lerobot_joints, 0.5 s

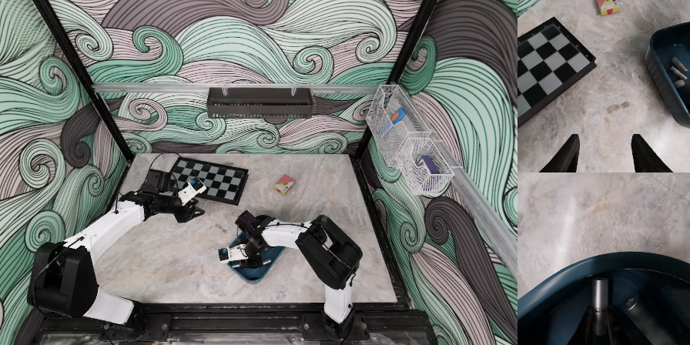R joints 46 106 57 -28 -23 -55, 197 -10 17, -14 42 -90, 97 23 -4, 13. L joints -12 86 60 -30 29 34, 345 145 161, 38 -58 -72, -83 -56 1, 49. Camera -131 -64 909, 65 -1 -76, 0 -100 1
{"right_j1.pos": 45.6, "right_j2.pos": 106.5, "right_j3.pos": 57.0, "right_j4.pos": -28.2, "right_j5.pos": -22.9, "right_j6.pos": -54.9, "right_grip.pos": 14, "left_j1.pos": -12.1, "left_j2.pos": 86.2, "left_j3.pos": 59.9, "left_j4.pos": -30.0, "left_j5.pos": 29.1, "left_j6.pos": 34.4, "left_grip.pos": 53}

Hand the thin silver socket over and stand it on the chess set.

{"right_j1.pos": 45.3, "right_j2.pos": 103.0, "right_j3.pos": 60.9, "right_j4.pos": -36.1, "right_j5.pos": -22.7, "right_j6.pos": -54.6, "right_grip.pos": 0, "left_j1.pos": -8.4, "left_j2.pos": 91.2, "left_j3.pos": 64.3, "left_j4.pos": -32.9, "left_j5.pos": 37.8, "left_j6.pos": 32.1, "left_grip.pos": 54}
